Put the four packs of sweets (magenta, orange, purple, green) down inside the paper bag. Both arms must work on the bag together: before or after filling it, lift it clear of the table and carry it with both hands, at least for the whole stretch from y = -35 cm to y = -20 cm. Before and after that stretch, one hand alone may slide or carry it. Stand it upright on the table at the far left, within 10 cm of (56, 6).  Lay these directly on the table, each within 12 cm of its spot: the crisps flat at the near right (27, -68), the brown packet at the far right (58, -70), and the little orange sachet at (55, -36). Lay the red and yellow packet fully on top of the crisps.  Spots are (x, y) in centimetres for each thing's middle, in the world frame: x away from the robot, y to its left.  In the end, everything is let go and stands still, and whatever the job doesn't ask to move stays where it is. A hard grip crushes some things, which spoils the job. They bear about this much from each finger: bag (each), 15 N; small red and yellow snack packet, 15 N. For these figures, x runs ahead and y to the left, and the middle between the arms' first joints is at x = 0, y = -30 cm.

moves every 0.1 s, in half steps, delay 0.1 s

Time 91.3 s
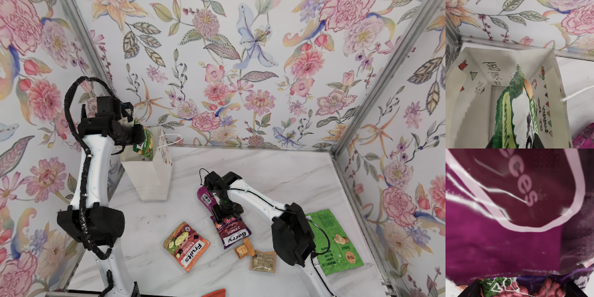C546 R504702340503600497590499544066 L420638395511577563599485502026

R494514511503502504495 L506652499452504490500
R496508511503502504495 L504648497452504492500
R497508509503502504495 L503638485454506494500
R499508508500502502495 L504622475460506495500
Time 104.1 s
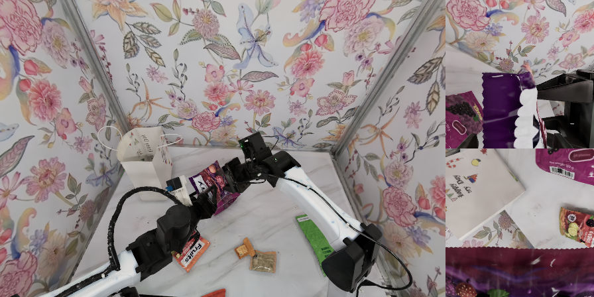C546 R495643348429568519544564437043 L487638338538517591573434482063

L501486508504500499495
L501486506504500499495
L501486506504500499495
L501488504504500499495
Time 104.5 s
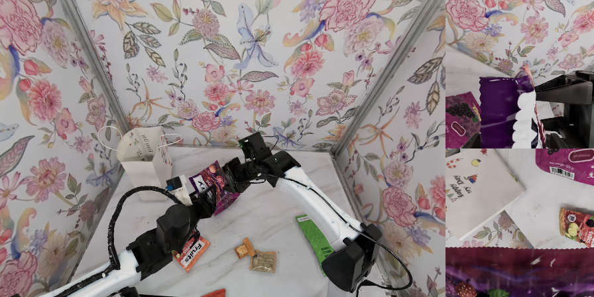C546 R495643348429568519544564437043 L487638339539516591573434481056

L501488504504500499495
L502490502502500500495
L502492500502500500495
L500496500500500500495
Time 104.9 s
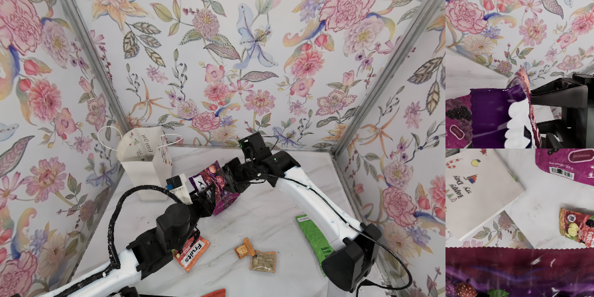C546 R495643348429568519544564437043 L488636339539515591573434480049

L500502500500500500495
L500502500498500500495
L500502500498500500495
L500502500498500500495
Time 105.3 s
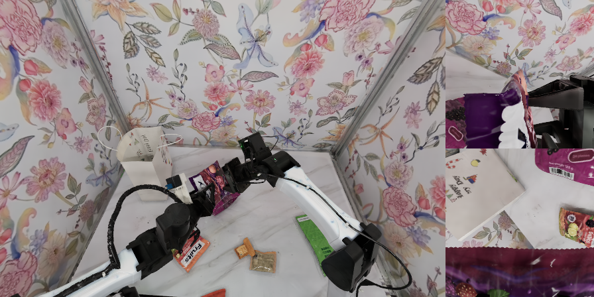C546 R495644349429568519544564437043 L488636340539515591573434480043

L500502498500500500495
L500502498500500500495
L502500498500502500495
L502500498500502500495
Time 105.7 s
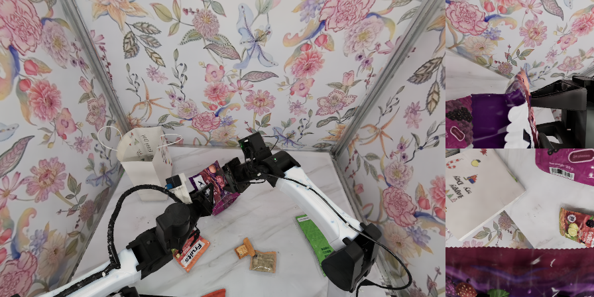C546 R495643349429568519544564437043 L487637340538515591573435481037

L504500497500502500495
L504500497500502498495
L504500497500502498495
L502498500500502498495
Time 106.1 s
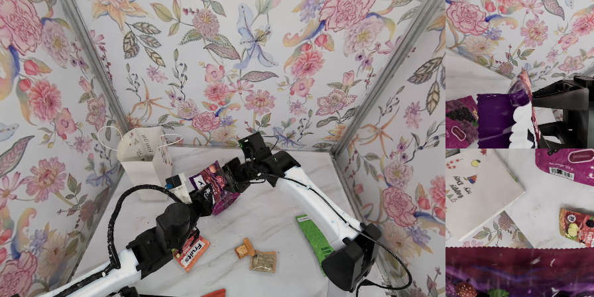C546 R495643349429568519544564437043 L487637340537515591573435481032

L502500500500502498495
hold
L504500497500502500508
L504500497
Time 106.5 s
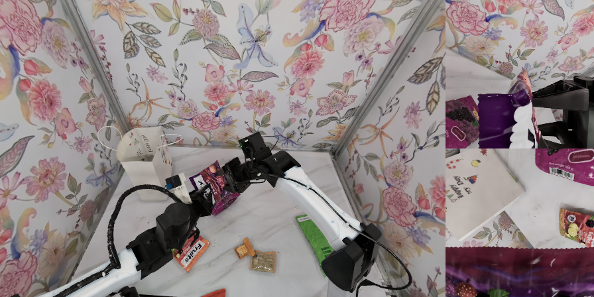C546 R495643349429568519544564437043 L487637340537515591573434481031

hold
hold
hold
R500500500500500500514
R500500500500500500513
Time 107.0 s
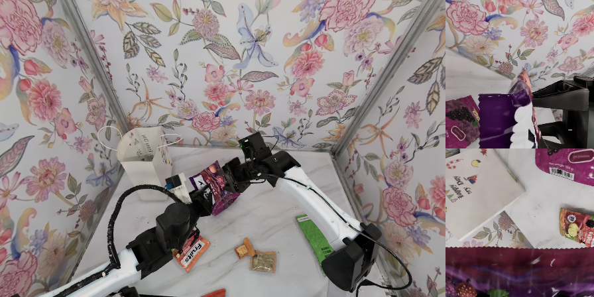C546 R495643349429568519544564437048 L487637340538516591573434481031

R500500500500500500508
L494498501
L494498501
L494498503
R515486495 L494498501
R531472490 L494498501
R552452483 L489494508500496502500
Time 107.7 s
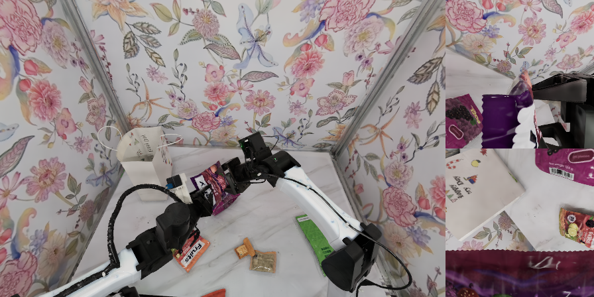C546 R495643348429568519544563437056 L488637339539516591573434480031

R567434478 L484490513499496506500
R566428474 L484488513499498506500
R556436460509488496511 L472478523496496511500
R543452446515476491511 L465472531495496515500
